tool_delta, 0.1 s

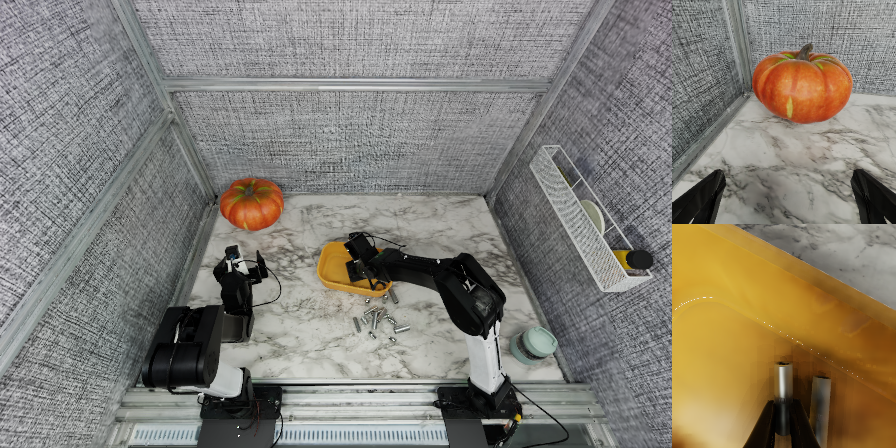R 76 850 499, -16 86 49, 95 0 31, 11. L -284 748 475, -23 18 96, 97 0 24, 92. Camera 872, 0 78 63, 100 0 0

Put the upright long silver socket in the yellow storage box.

R500500500500500500489 L500500500
